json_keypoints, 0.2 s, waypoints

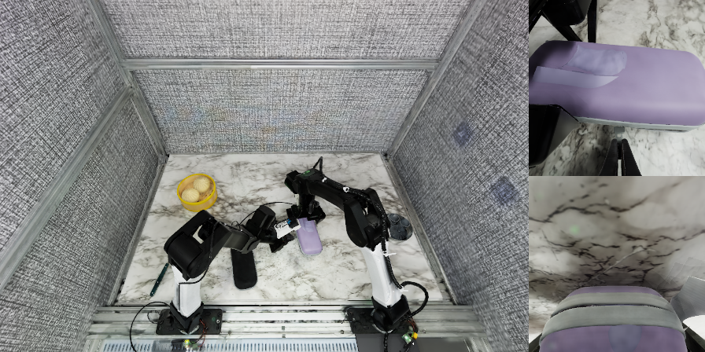R 337 -97 23, -17 -6 -98, 17 -98 3, 91. L 275 -35 26, 18 -79 -59, -97 -24 3, 3. Camera -123 68 887, 64 0 -77, 0 -100 0
{"right": {"points": [357.3, -89.6, 141.3, 326.8, -42.1, 21.7, 346.2, -151.3, 24.9]}, "left": {"points": [253.2, 60.2, 96.6, 263.4, -37.4, 26.5, 286.1, -31.8, 25.9]}}

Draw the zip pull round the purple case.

{"right": {"points": [357.8, -88.0, 171.1, 331.0, -37.9, 51.3, 350.6, -148.6, 53.5]}, "left": {"points": [250.3, 60.7, 93.1, 261.3, -35.4, 21.4, 280.8, -30.8, 21.0]}}
